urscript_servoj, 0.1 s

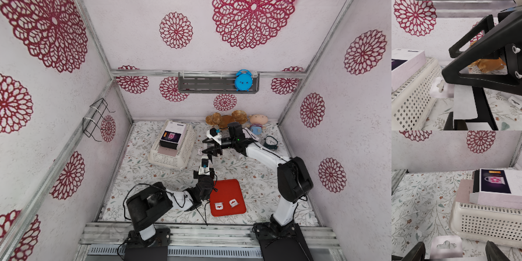R joints 23 105 75 -5 -56 -25, 372 14 223, 10 94 -33, 99 -12 -4, 62. L joints -62 98 37 54 -57 -6, 307 23 185, 99 -9 -6, -9 -100 -1, 2. Camera -119 87 937, 65 -3 -76, -5 -100 0
servoj([0.4052, 1.8294, 1.3163, -0.0951, -0.9691, -0.4440]) # right
rq_move(84) # right
servoj([-1.0816, 1.7173, 0.6404, 0.9457, -0.9976, -0.0986]) # left
rq_move(249) # left

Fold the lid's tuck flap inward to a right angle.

servoj([0.4347, 1.8334, 1.5189, -0.4332, -0.8771, -0.5620]) # right
rq_move(82) # right
servoj([-1.0824, 1.7188, 0.6444, 0.9264, -1.0037, -0.1046]) # left
rq_move(212) # left
